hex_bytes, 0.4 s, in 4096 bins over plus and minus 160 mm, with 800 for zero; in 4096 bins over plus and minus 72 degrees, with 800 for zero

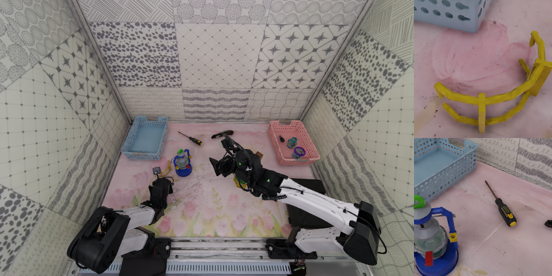R 60 615 410, -54 38 75, 81 0 58, 85. L -224 833 404, -20 50 84, 97 0 24, 23. Camera 886, 1 77 63, 100 -1 0

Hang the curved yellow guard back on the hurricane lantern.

8008008008008008001C98538348C97DE8287DABE7
